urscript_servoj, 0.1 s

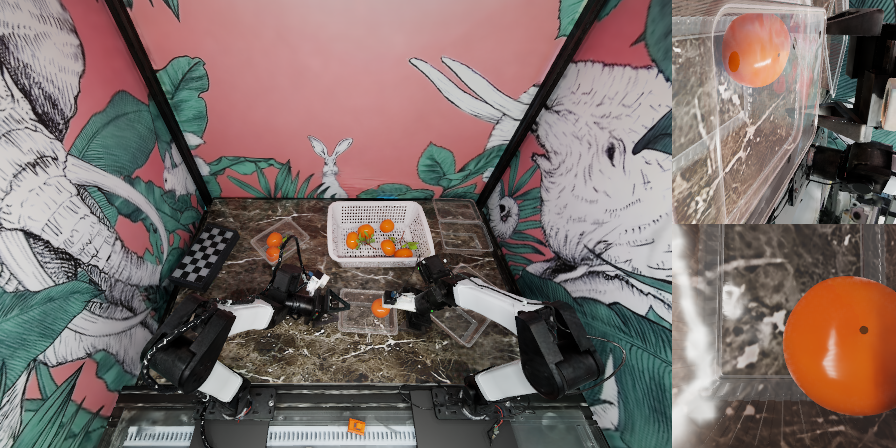R joints 19 85 41 -35 -27 -65, 222 -145 46, 2 49 -87, 100 -7 -1, 80. L joints -26 87 28 16 56 -53, 209 38 99, -2 -93 -36, 2 -36 93, 79. Camera -122 61 882, 64 -1 -77, 0 -100 1
servoj([0.3347, 1.4766, 0.7193, -0.6101, -0.4661, -1.1294]) # right
rq_move(40) # right
servoj([-0.4499, 1.5241, 0.4962, 0.2792, 0.9833, -0.9282]) # left
rq_move(42) # left

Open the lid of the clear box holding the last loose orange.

servoj([0.3457, 1.4835, 0.7100, -0.5817, -0.4985, -1.1197]) # right
rq_move(38) # right
servoj([-0.4825, 1.5556, 0.5014, 0.3399, 0.9737, -0.9620]) # left
rq_move(39) # left
